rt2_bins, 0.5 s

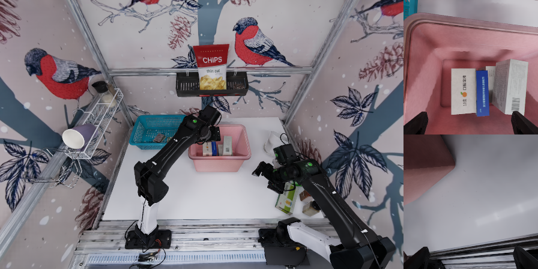R 201 -214 184, 26 32 -91, -51 -76 -41, 86. L 397 33 257, 51 -14 -85, 1 -99 17, 86. Camera -122 61 886, 65 0 -76, -1 -100 0

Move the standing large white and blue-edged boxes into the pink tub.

0 128 128 128 128 128 128 0 128 128 127 128 128 128 0
